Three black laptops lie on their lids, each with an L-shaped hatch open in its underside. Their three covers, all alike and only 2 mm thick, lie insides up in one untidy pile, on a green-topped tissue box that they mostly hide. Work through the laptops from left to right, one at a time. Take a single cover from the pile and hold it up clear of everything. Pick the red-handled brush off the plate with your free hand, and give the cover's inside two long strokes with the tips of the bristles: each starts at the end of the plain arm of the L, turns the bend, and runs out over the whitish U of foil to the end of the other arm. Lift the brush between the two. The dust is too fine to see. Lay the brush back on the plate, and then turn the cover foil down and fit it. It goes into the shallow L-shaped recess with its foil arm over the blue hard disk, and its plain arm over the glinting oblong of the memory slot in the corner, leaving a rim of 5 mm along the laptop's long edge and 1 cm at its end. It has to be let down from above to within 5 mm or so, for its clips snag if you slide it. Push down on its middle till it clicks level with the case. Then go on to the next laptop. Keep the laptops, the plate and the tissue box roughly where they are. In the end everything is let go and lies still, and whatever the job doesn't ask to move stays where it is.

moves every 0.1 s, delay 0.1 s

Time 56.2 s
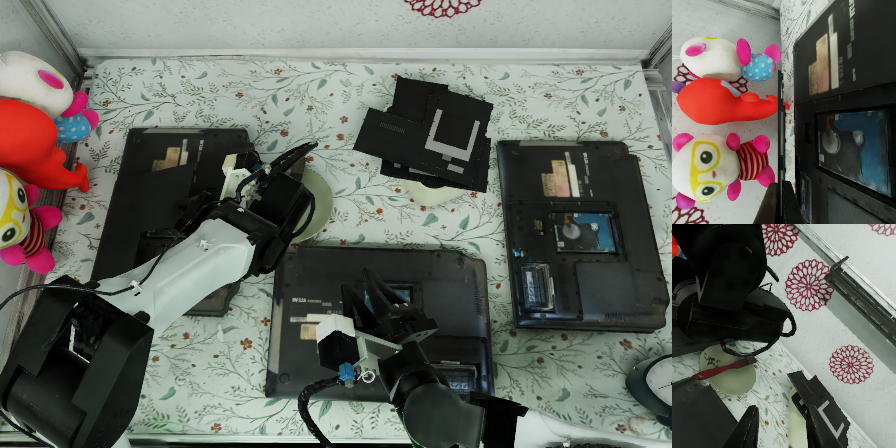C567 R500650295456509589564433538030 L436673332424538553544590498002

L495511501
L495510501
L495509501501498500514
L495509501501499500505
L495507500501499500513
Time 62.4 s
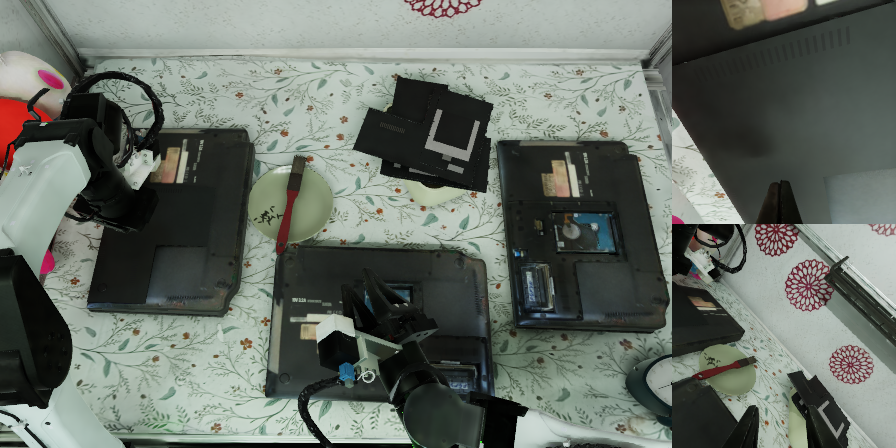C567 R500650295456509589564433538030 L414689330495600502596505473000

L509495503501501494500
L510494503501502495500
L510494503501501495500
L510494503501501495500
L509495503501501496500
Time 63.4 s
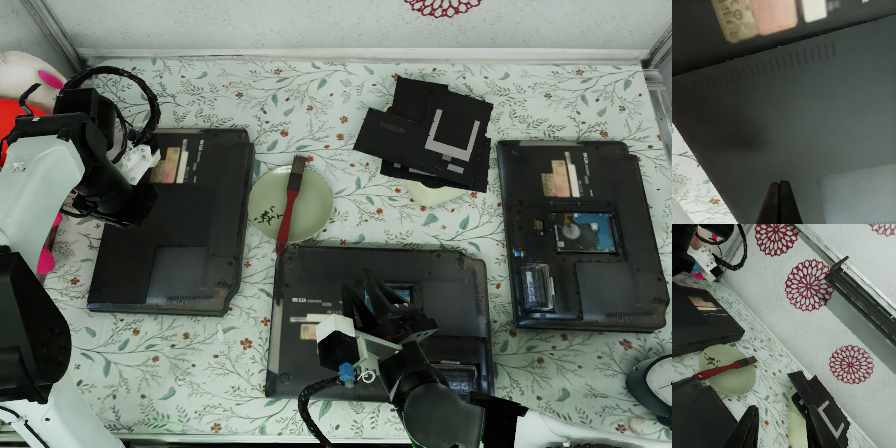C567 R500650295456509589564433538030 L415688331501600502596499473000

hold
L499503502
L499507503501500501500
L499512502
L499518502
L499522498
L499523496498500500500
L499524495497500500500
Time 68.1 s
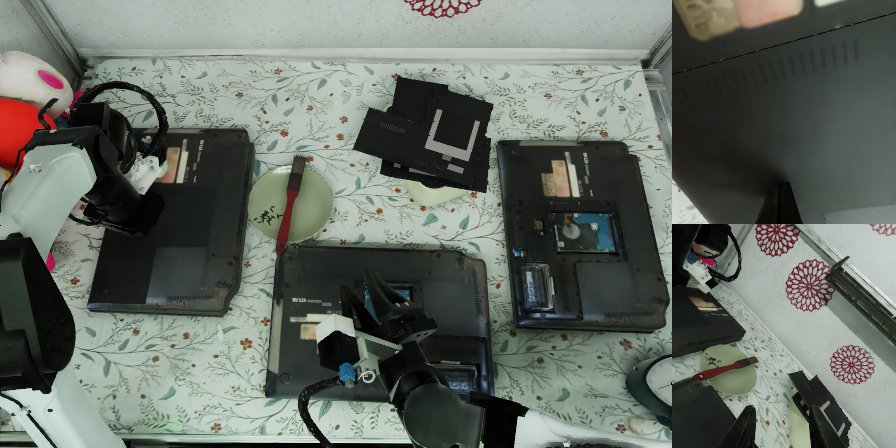C567 R500650295455509589564434539036 L416696331501600500596499473000

R524509528483500513500 L531476503514496497540
R518512520484498510500 L532479508515495497527
R515516516484497509500 L536486513516493496500
R513517516483496509500 L536491515516491496500
R516517519483497510500 L539493516516491495500
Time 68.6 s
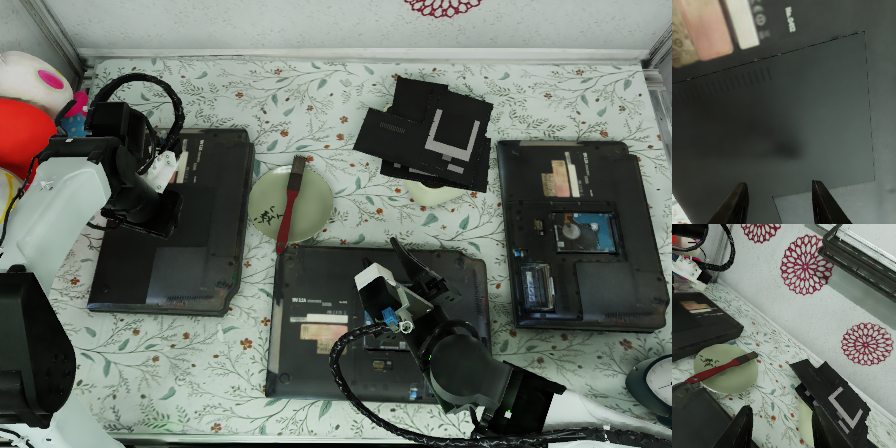C567 R508650305455517588573451547038 L426690331504599513596500473040

R517514520483498511500 L543491518516491495500
R515512518483497512500 L544489519516491495500
R514511517483496513500 L542489518515491495500
R514508518483496513500 L542490515513491496500
R512504518484496514500 L541491513511492497500
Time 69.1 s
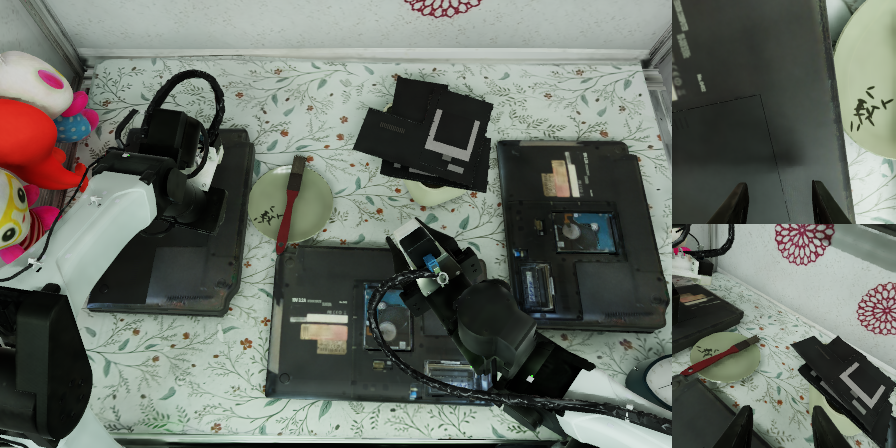C567 R517656314453528584579471554038 L445690335508596526597498477040

R511501518484496514500 L539491512510492498500
R510500519484496515500 L539492513509492499500
R511503520484496514500 L539492515509492499500
R510507519483496513500 L539494517509492500500
R513508522481496515500 L539498516508492500500
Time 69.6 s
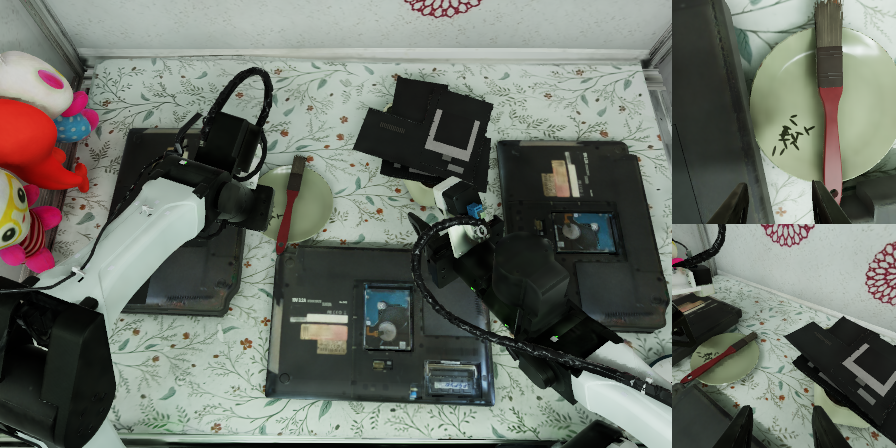C567 R525657323448535578582494557038 L463687337511594533598497478040

R516507526479496517500 L538499515507492500500
R519507529478496519500 L524499513506492500500
R519508528477495520500 L509498511505492500500
R518508526477494520500 L498498509504493501500
R518508526477494520500 L495498510504494501500
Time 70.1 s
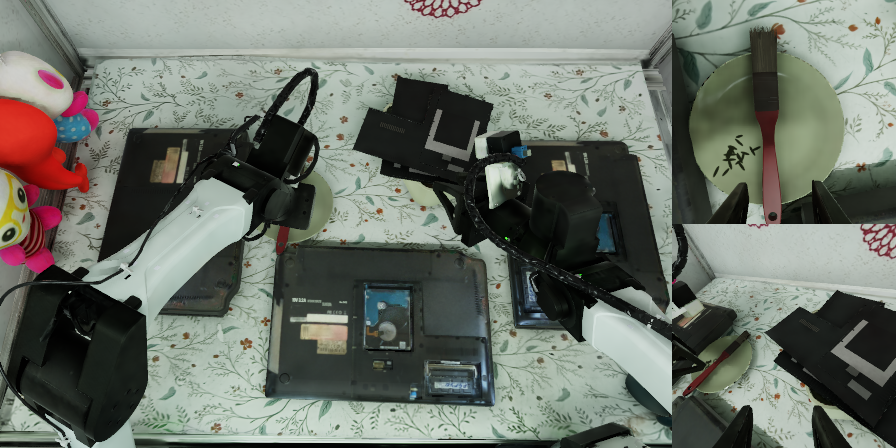C567 R535661337442542569581524553038 L477688338511593536598496480040

R518507525477494520500 L495498510504495501500
R519508525476495520500 L496499509504495501500
R520509524476495520500 L497499509504496501500
R520509524476496520500 L498499507503497500500
R521510523475496521500 L499500505
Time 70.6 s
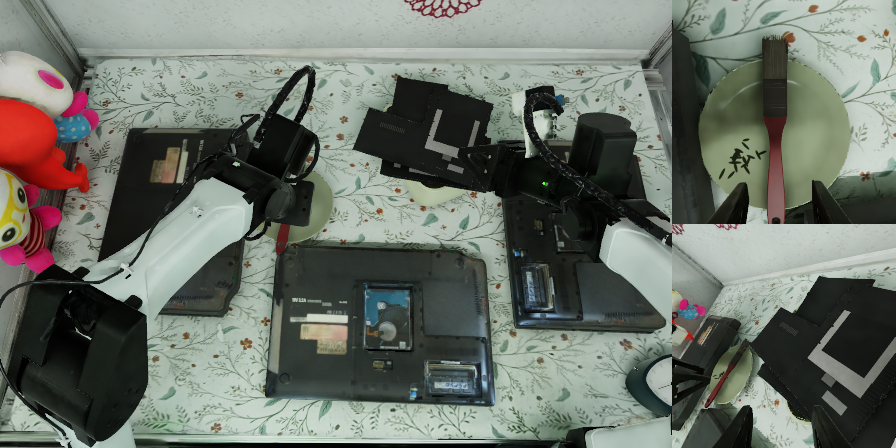C567 R546664351431544557571555544038 L476687340508592539599498484040

R521510523475496521500 L499499503
R523510523474496521500
R523511522474496521500
R523511521473496521500
R522511518473496521500
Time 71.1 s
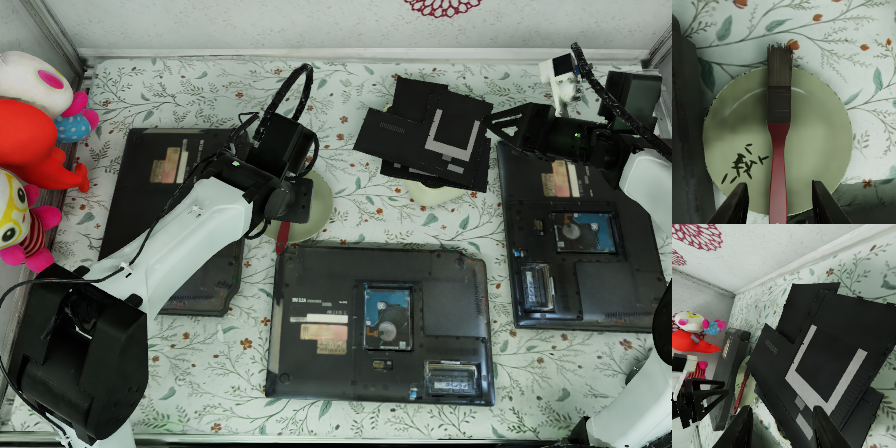C567 R556667366421541545556578527038 L475687341508591541599498486040

R515509508478497517500
R512508503480497515500
R510507501481498514500
R511505507483498514500
R513507505484499512500
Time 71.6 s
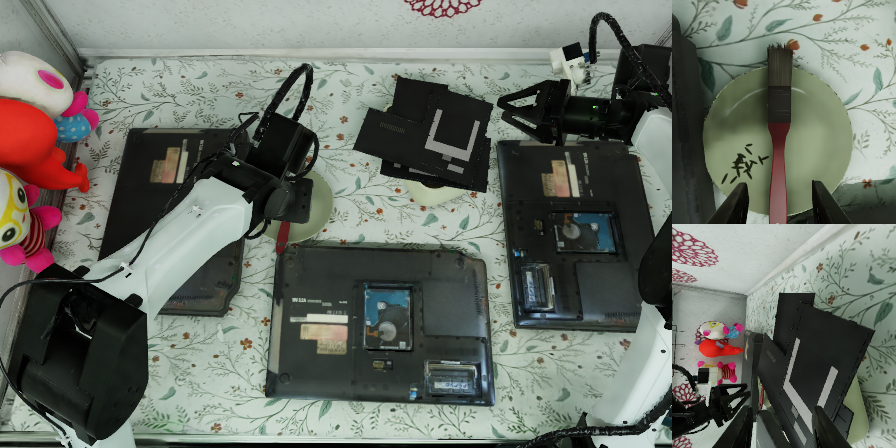C567 R563669375414536536542590511038 L475687341508591541599498486040

R510507499487499510500
R508506497488499509500
R506504497490499509500
R507503500491499508500
R508505500491499508500
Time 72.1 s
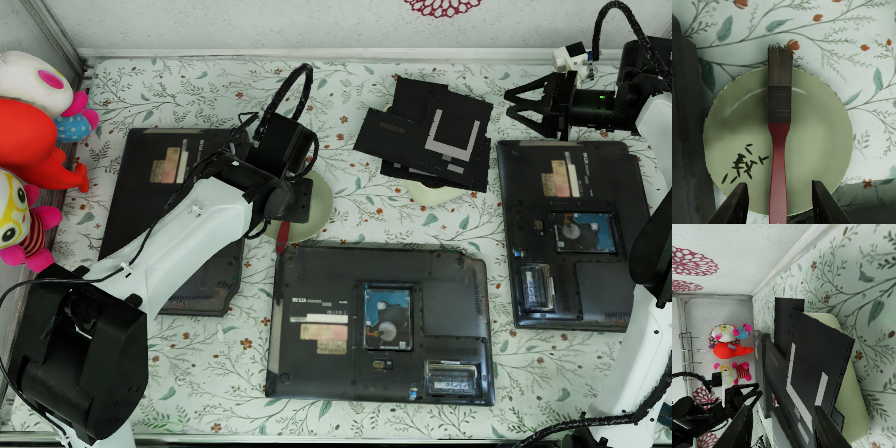C567 R565671378411533532536593501038 L475687341508591541599498486040

R509505500491499508500
R509506500491499508500
R508505497492499507500
R505504495494499506500
R504503493495499505500
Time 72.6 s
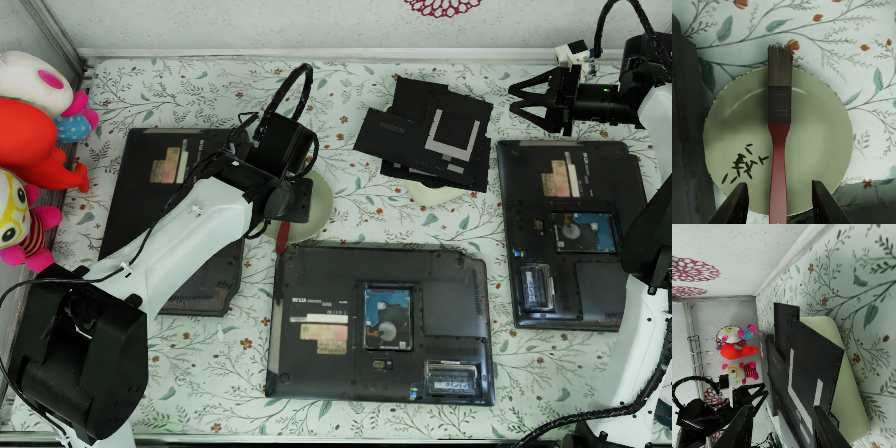C567 R568671381410531530532595496038 L475687341508591541599498486040

R503502494496500505500
R504502496497500505500
R504503496497500505500
R503503496497500504500
R502504497497500503500
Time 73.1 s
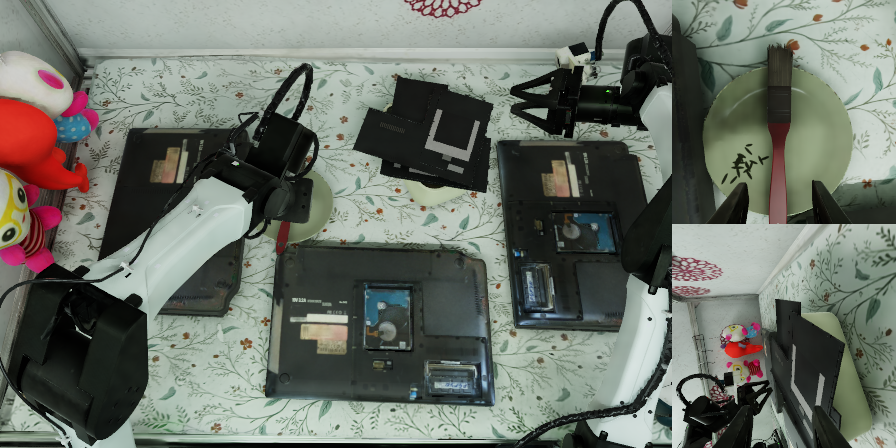C567 R568671380409529529529596494038 L475687341508591541599498486040

R500503498
R499502499
hold
hold
hold
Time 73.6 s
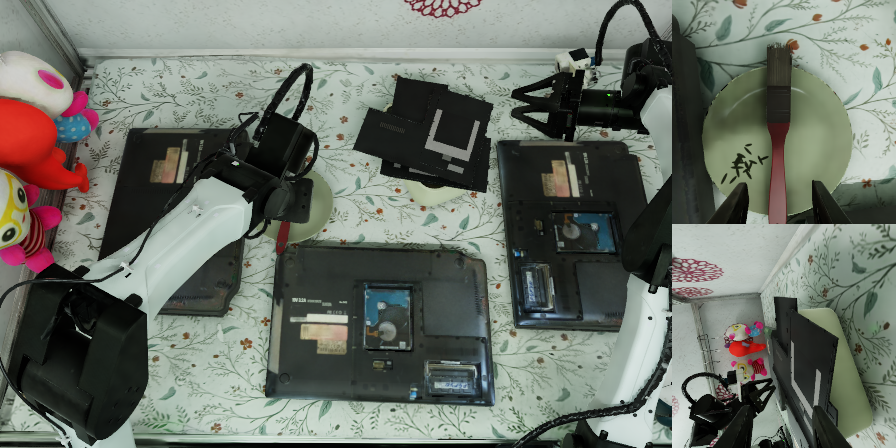C567 R569672379408528529527596492038 L475687341508591541599498485040

R499508502
R499516503
R498528504
R497537504500499499500
R494537506
R493531507
R488518508
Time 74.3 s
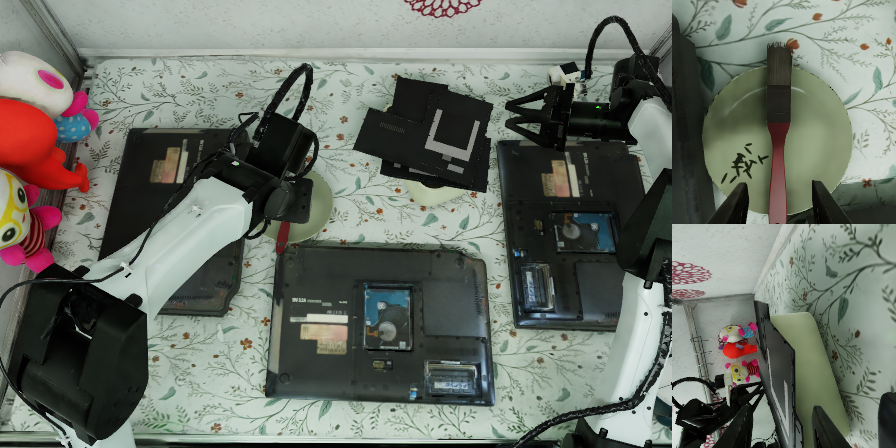C567 R569682380408528528527596491038 L475687341508591540599498485040

R481509509
R476504509
R475501510
R479497510
R483494511502501498500
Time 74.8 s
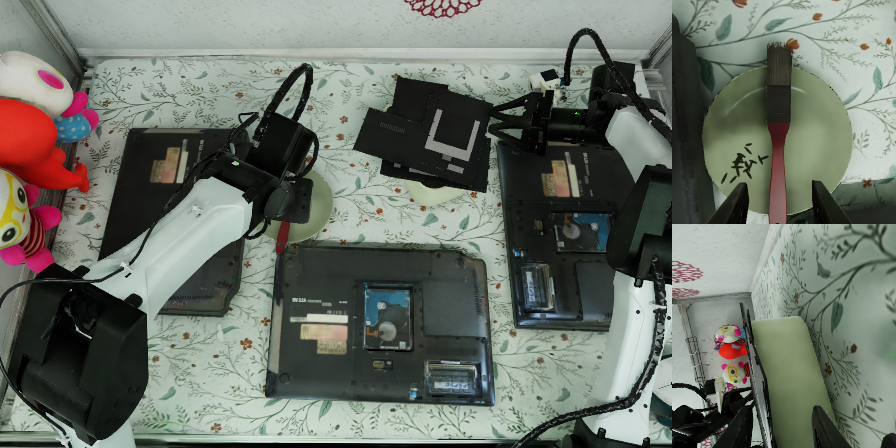C567 R563688382408527527526596491038 L475687341508591540599498485040

R490491508502502499494
R495489506503502501494
R498485504504502503486
R499477504506501505489
R499472504507501506482
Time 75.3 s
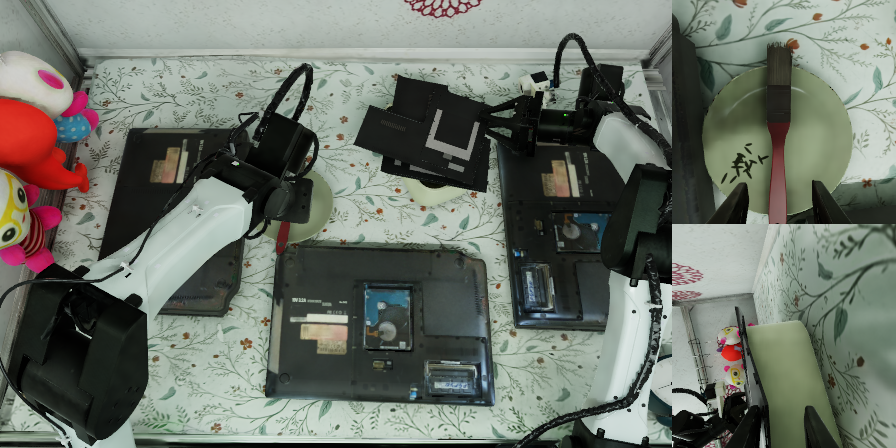C567 R560689383407524527522597490025 L475687341508591540599498485040

R500472504507501507488
R500473504507501507485
R500475505507501506491
R500478506506502503495
R501488506503504499500
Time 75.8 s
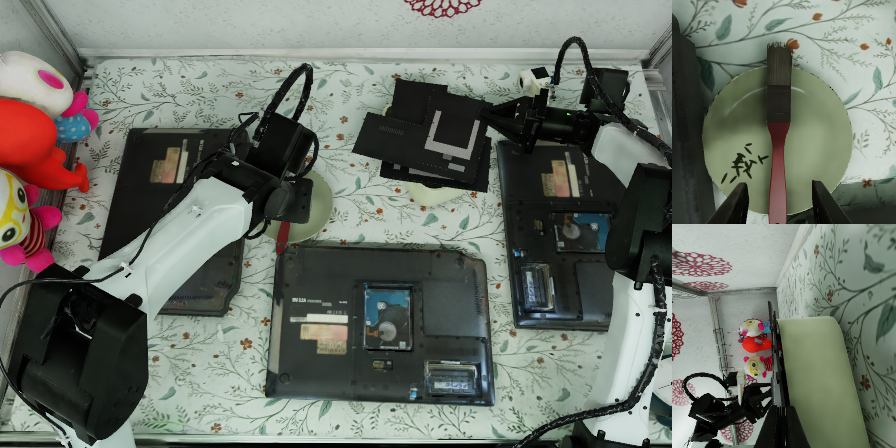C567 R559684382404511526510599496003 L475687341508591540599498485040

R502485506502504497500
R502479507502504497500
R502470507502504496498
R502463507503504496499
R502460507503504496499
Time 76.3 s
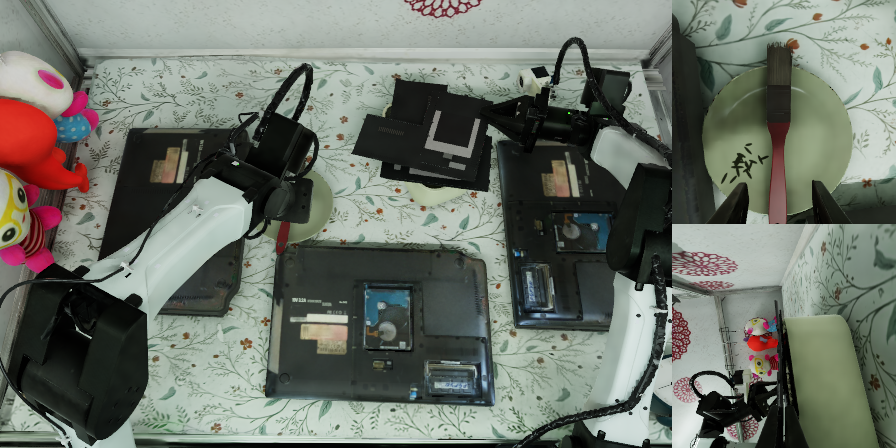C567 R558682382404509525508600495002 L475687341508591540599498485040

R502459507504504496499
R502462506505504496499
R502465506505503497499
R501469506505503497499
R501472505505503497499
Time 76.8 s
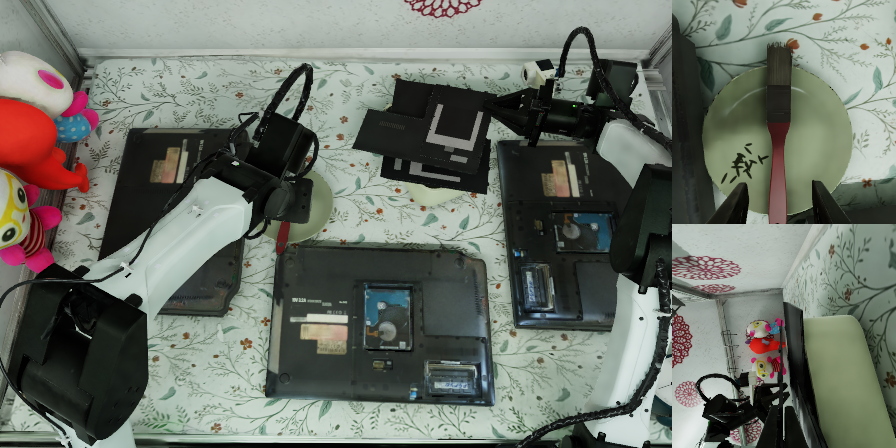C567 R559678382404510527509599494002 L475687341508591540599498485040

R501473505505503497499
R501473505506502497499
R501475504506502498499
R501483503504501498499
R501493503
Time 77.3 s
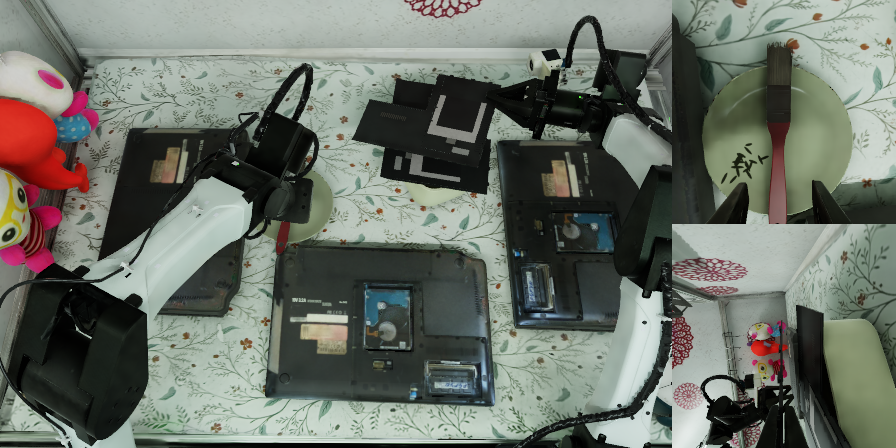C567 R559672383405511529511599497002 L475687341508591540599498485040

R500501502
R500505500
R500506499
R500505499
R500504500
